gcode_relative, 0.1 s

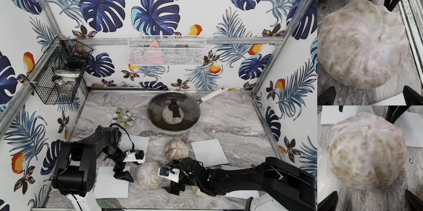R 186 21 46, 32 71 -63, 95 -25 21, 92. L 217 167 53, -36 -56 -75, -93 24 27, 92. Camera -99 67 864, 66 -4 -75, -7 -100 -1

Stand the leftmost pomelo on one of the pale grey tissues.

T1 G91 G1 X0.2 Y-0.5 Z1.4 A0.2 B0.0 C-0.1 S93.0
T2 G91 G1 X-0.3 Y-0.2 Z0.5 A0.0 B0.0 C0.0 S92.7
